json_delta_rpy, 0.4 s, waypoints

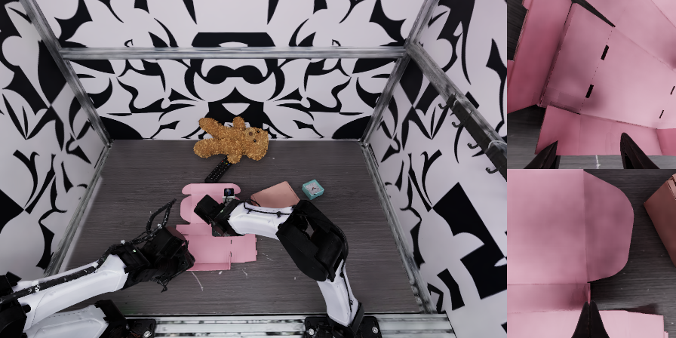R 312 9 43, 46 -1 -89, 0 -100 1, 1. L 183 148 41, 33 -25 -91, 37 -85 37, 57. Camera -120 -52 878, 63 -2 -78, -1 -100 1

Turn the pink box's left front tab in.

{"right": {"rotation": {"roll": 0.0, "pitch": 0.1, "yaw": 0.1}, "grip": 0.00}, "left": {"position": {"x": 4.4, "y": 5.0, "z": 4.1}, "rotation": {"roll": 7.1, "pitch": -0.3, "yaw": -5.6}, "grip": 0.39}}
